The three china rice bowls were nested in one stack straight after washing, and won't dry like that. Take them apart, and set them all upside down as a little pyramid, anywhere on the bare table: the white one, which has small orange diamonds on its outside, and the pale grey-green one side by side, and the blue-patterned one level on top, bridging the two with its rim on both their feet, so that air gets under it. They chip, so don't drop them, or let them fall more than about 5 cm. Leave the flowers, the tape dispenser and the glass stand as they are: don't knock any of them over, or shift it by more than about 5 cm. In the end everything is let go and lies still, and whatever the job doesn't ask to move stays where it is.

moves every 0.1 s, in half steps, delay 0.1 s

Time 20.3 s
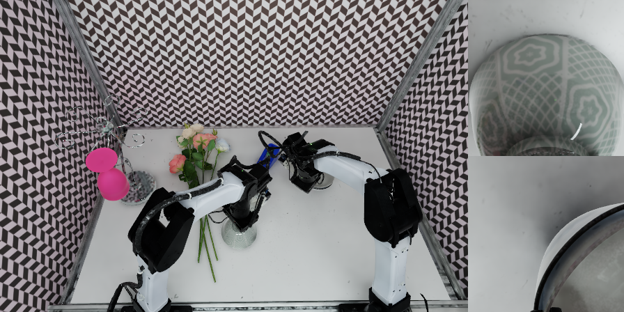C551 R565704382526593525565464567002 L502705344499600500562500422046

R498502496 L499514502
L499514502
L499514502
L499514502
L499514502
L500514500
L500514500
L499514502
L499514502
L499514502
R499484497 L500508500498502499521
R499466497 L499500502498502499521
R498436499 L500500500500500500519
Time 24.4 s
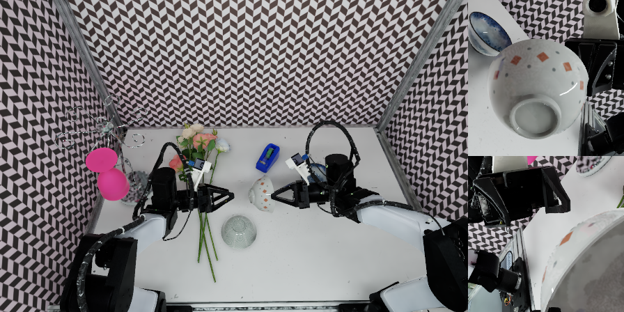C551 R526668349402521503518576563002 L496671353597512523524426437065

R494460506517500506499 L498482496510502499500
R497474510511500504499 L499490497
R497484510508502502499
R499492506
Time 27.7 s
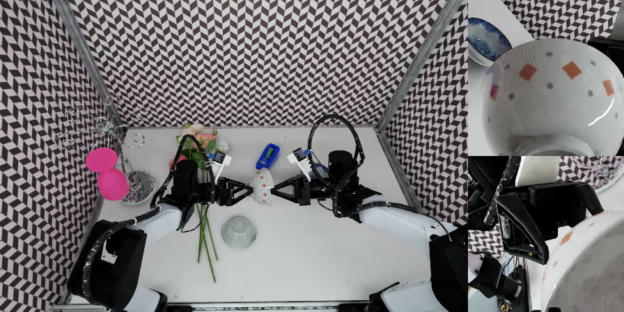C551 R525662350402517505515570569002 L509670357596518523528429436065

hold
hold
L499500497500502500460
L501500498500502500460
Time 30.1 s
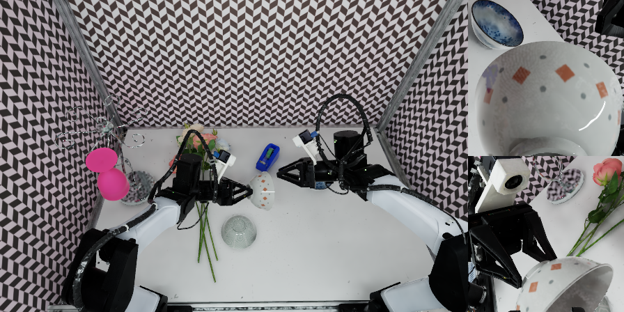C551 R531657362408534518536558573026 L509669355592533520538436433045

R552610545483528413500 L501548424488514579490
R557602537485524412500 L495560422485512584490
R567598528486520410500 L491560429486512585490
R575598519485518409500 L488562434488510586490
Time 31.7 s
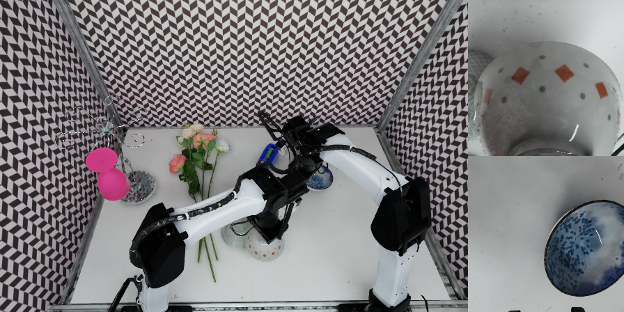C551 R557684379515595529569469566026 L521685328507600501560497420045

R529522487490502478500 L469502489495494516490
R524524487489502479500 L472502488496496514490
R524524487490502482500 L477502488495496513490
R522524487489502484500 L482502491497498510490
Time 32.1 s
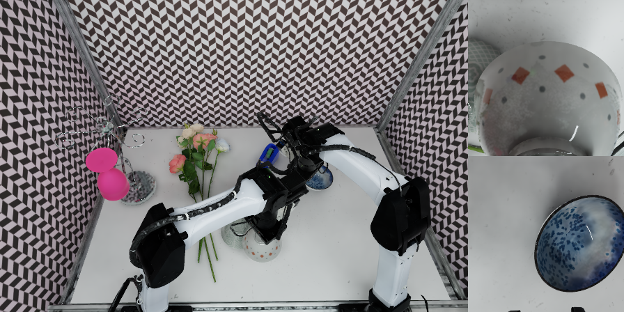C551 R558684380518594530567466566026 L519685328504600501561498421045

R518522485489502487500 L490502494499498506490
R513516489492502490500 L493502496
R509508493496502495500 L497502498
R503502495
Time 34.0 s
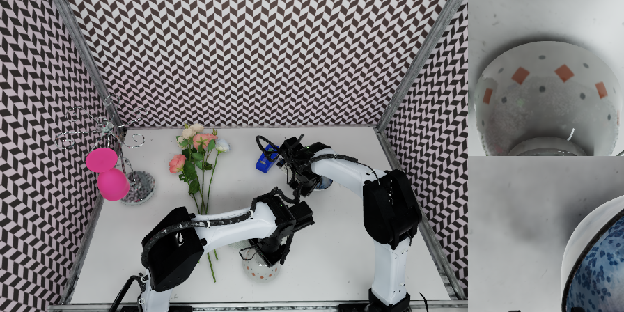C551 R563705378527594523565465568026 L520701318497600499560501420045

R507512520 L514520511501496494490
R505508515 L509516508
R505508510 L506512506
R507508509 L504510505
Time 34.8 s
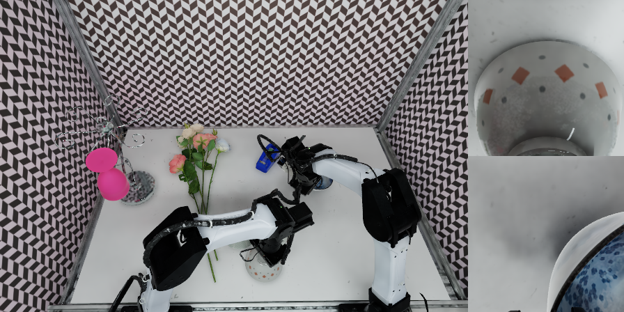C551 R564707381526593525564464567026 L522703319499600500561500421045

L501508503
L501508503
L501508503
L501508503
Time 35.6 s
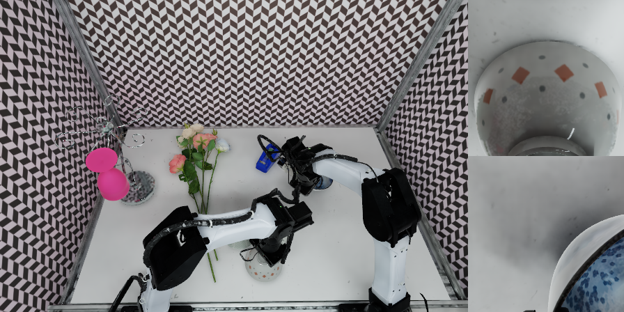C551 R564707381526593526564464567006 L522704320500600500562500421055

R498504496 L497496498
R498504496 L498474496
R498504496 L497452498
R498480496 L497428512498494485500
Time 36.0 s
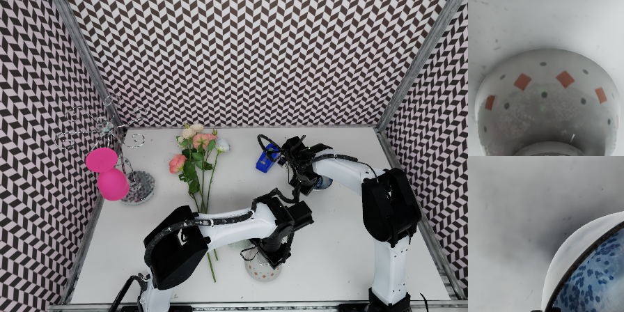C551 R565707381526593526564463567002 L522704320500600500562500421065

R498458496 L499408529497486466500
R481422493500502516499 L492412544494478448500
R466388491503504530499 L495416551497476435500
R450384491510506550499 L498430550497480428500
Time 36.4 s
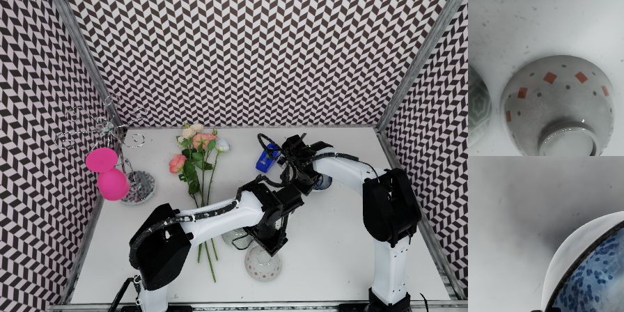C551 R563705380522595522565469569002 L520695327514599499570490429065

R440382492515510565499 L507438551499484425500
R433390488515510572499 L509436555503488420500
R429406483512508577499 L509428559510490417500
R422420481511506579499 L504420559515494413500
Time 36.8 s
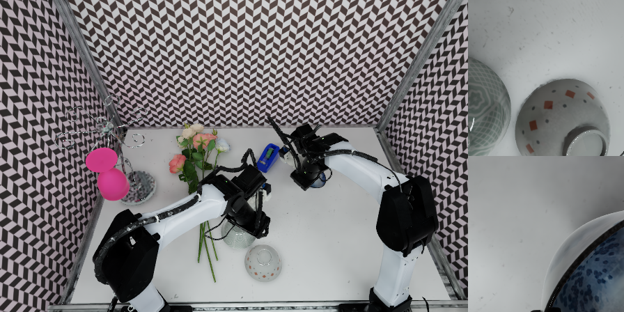C551 R555694376496598522574488566002 L514691336543590501574465443065

R416418485511504583499 L499412560520496412500
R412408487512502584499 L489408557526498410500
R410396490515500588499 L482402552530500411500
R412390484516496589499 L473396542535504411500
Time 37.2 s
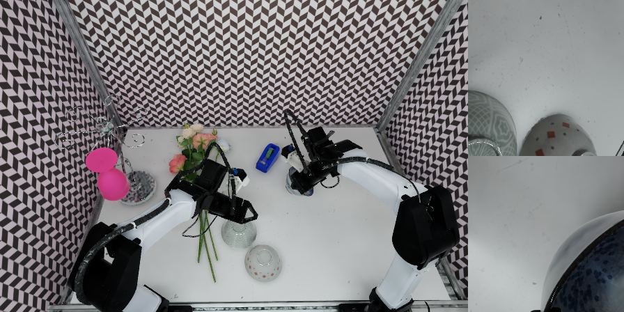C551 R546690370463591518576518563002 L508687345572569511564441450065

R414386481515492591499 L467388536539506412500
R418382474515488591499 L463386522544508419500
R421376469515486591499 L463386511546510427500
R426370460517482592499 L476392502544512442500
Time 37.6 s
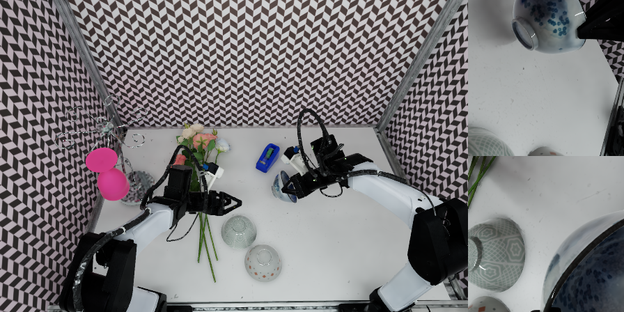C551 R537684363433572516564547561002 L498682352590537523543425450065

R431364452517480592499 L484402495543514456500
R438362451518476586499 L498416492536514471500
R445362451522474581499 L503436490529514483500
R459370464524478566499 L506454490522512490500
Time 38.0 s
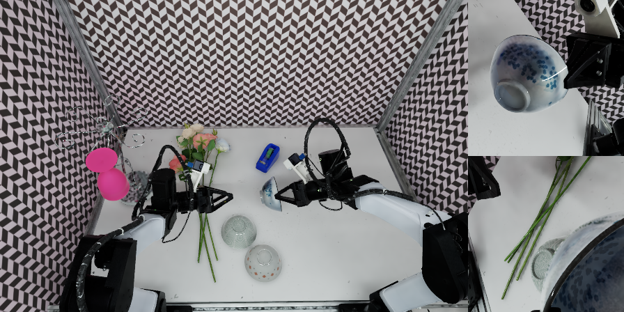C551 R530679355413548511545567559002 L494674353595517526529424442065

R467382469525480555499 L505466491517510494500
R475396480526484539499 L504472493514506497500
R481408489527488528499 L504476493513506498500
R485420493527490521499 L503478495511504497500
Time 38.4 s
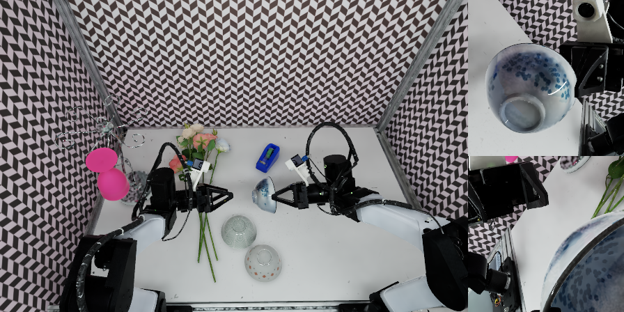C551 R526672351404526506524576560002 L495671353596512523525426438065

R488428493526492515499 L502480497510504499500
R491434492524492514499 L501482498510502499500
R491438492525494513499 L501488498507500500500
R491444495523494512499 L502492501
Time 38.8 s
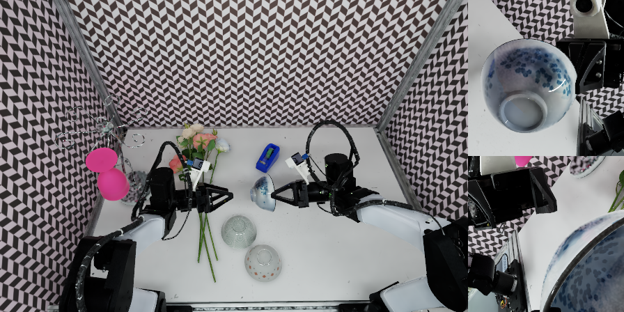C551 R526668350403522505521575562002 L495669352597511522523427435065

R494460499518496509499 L501496503
R498478503510498503499
R499490506
R499494506
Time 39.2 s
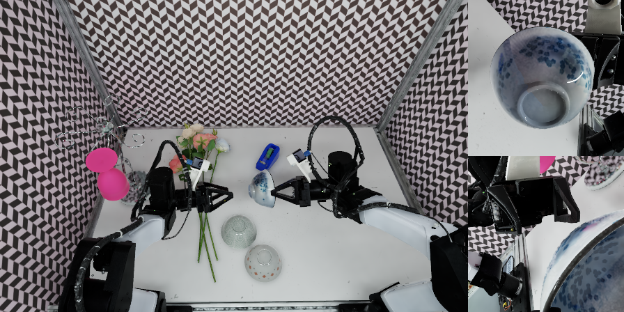C551 R525663349402517504515571569002 L495669352597510522523429434065

R500498504
R500502504
R501504503
R501504503
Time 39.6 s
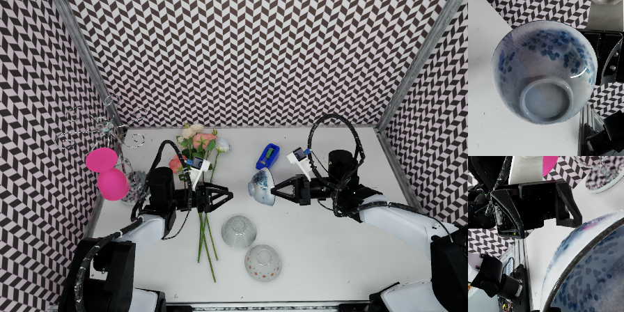C551 R525662349402517504515570570002 L495669352597510522523429434065

R501506503
R501506503
R501504503
R501504503
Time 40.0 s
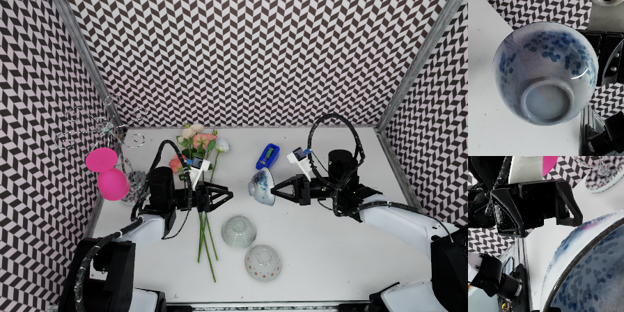C551 R525662349402517504515570570002 L495669352597510523523429433065

R501504503
R501504503
R501504503
R501504503
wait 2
L525502505499500502500
L549504511498500503500
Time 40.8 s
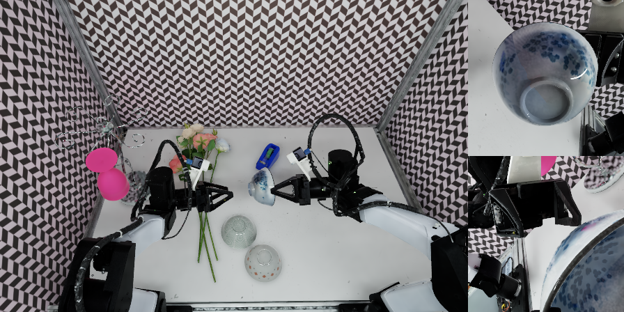C551 R525662350402517505516570570002 L495668353597510523523429433065

L570508519497500505500
L574514524494496506500
L559516526493492503500
L546514525496492502500
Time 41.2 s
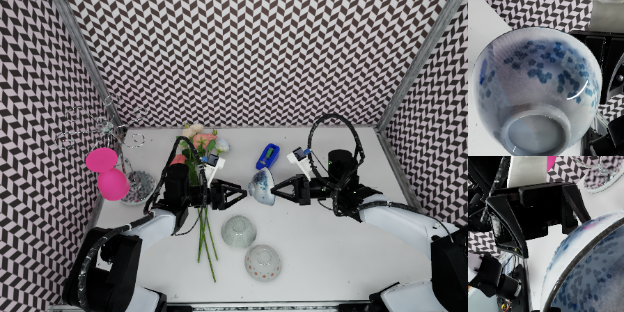C551 R525662350402518505516570569002 L506669354597513520523430432065

L523510521497492501500
L511506516497494501500
L503506511
L503504507
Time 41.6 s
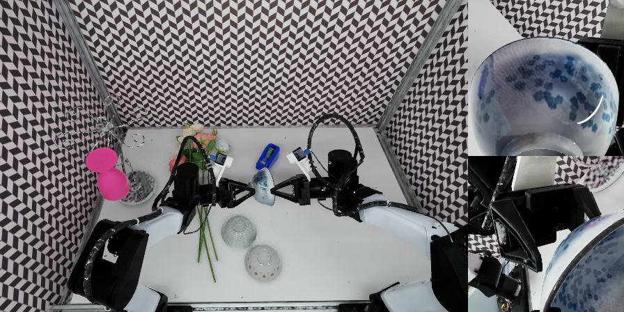C551 R525662350402518505516570569002 L510670356596514522526430433065

L502506504
L503508502
L502506501
L502504501
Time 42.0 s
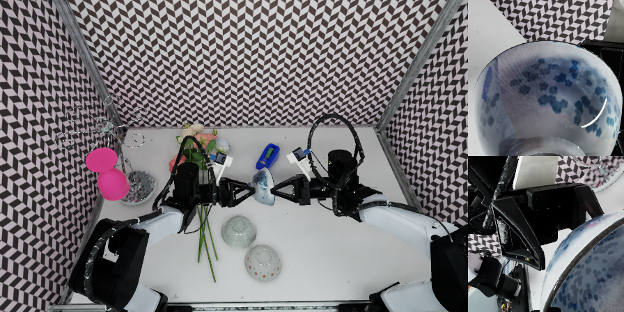C551 R525662350402518505516570569002 L510670356596514523526430434065

hold
L500500500500500500460
L500500500500500500460
L501500498500500500460
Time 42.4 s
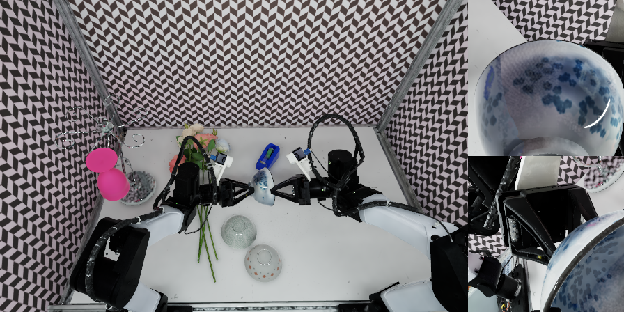C551 R525662350402518505516570569002 L510670357596514523526429435045

L500500500500500500460
L500500500500500500460
L500500500500500500460
hold
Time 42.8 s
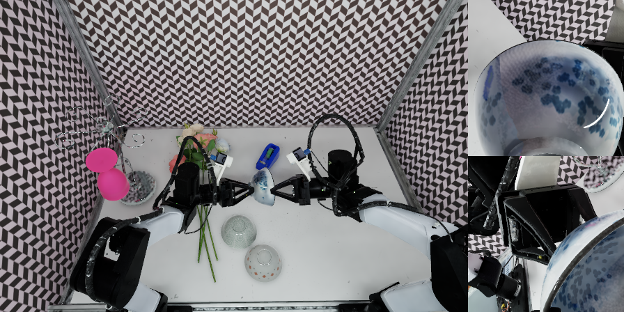C551 R525662350402518505516570569002 L510670357596514523526429435044

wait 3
R500500500500500500540
R501500498502500501540
R501502498499500502540
R502506497496500500521
R522506495494502499512 L499496497
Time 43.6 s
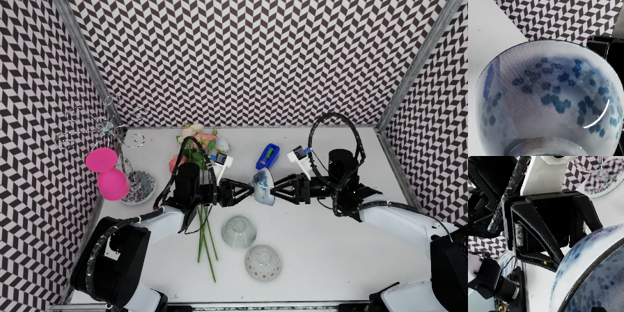C551 R525661350401516505515568572048 L510671357596515524527429435044

R543504495492502498500 L499496497
R581502521492514498500 L496498491500502507490
R610496543496524500500 L491500483501504517490
R627498560496536500500 L487498471501508538490
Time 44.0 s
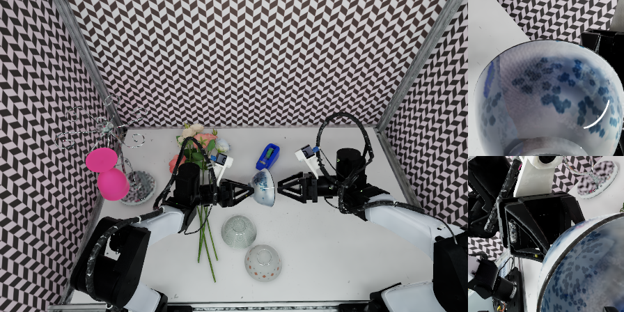C551 R532661354402516511519569570060 L510672356596517523528428437044

R630500564496540500500 L485490463504512551490
R617502554496538500500 L490498454503516565490
R607500543497534501500 L493524442497518575490
R575500526497524501500 L492552435490516583490
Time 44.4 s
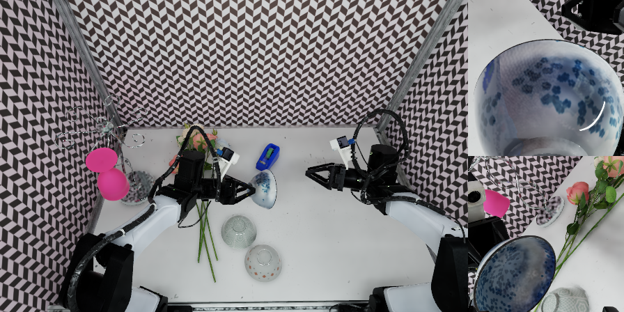C551 R552661365407517532534569563060 L510667355592533521538436433044

R554500516497516501500 L485562432485516587490
R524500503497506501500 L480564437487514588490
R511500497 L477564442487512588490
R503500495 L473564444489512589490
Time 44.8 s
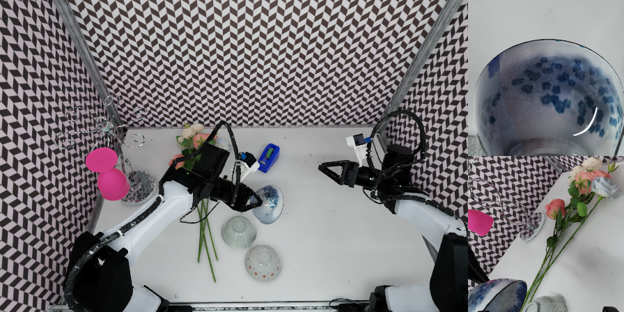C551 R563661370411517543541569559060 L514671346572568511554455429044

R503500495 L471558448489512589490
R503500495 L467554450491512588490
R503500495 L464552451491510588490
R502500497 L459548452493508582490
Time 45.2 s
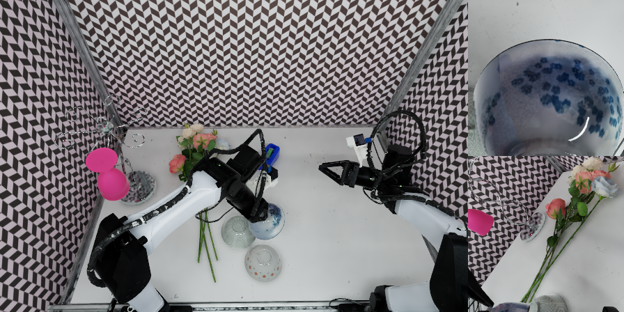C551 R563661369411517543541570559060 L516677339541591504561476424044

L457542458493506578490
R499496497 L454530468493502561490
R501496498 L454520475495500551490
R500496500 L455510482496498535490
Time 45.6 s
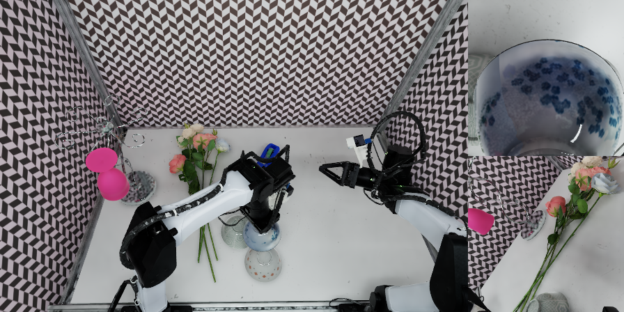C551 R563662369411517542541571558060 L517683334513599502560494420044

R500494500 L459504487496496526490
R500496500 L465502488496496519490
L471502490495496516490
L474502489495498513490
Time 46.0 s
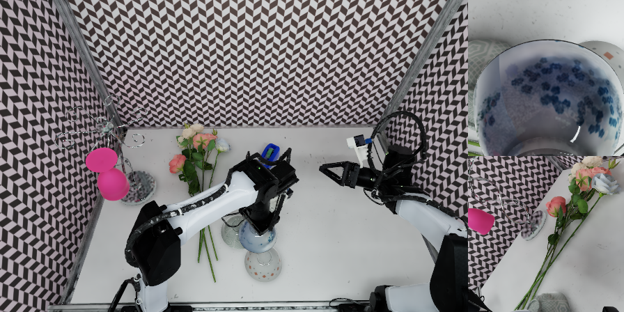C551 R563661369411517542541571558060 L515683333506600502561498421044

L476502490495498513490
L478502489496498511490
L484502492497498510490
L490502494497500505490
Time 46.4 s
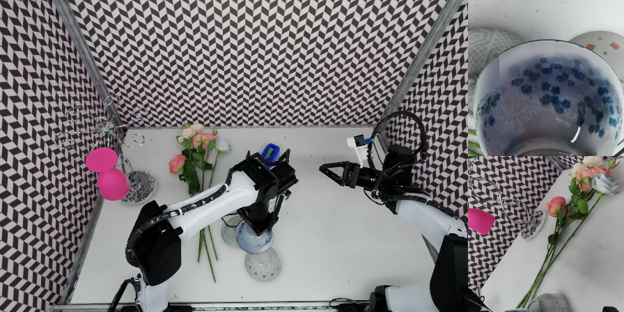C551 R563661369411517542541571558060 L513683332502600501562500421044

L495502497
hold
hold
hold
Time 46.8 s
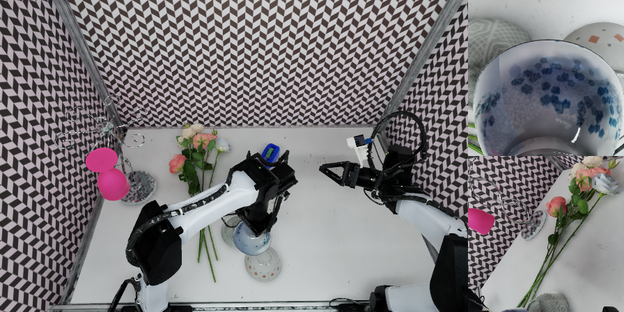C551 R563661369411517542541571558060 L512683332500600500562500422044

L499516502
L497530501
L497538501
L497538501
L502528504
L504524505
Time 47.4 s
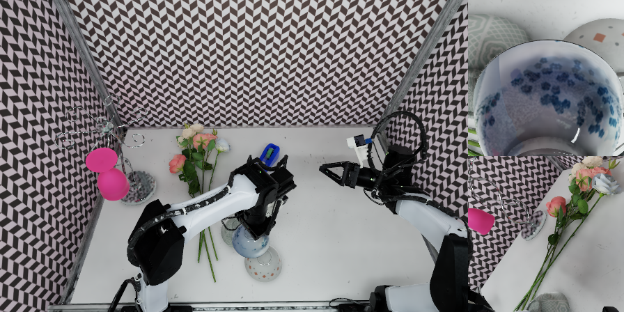C551 R563661369411517542541570558060 L511688331499600499562500422044

L503516502
L502512501
L502508501
L500508500
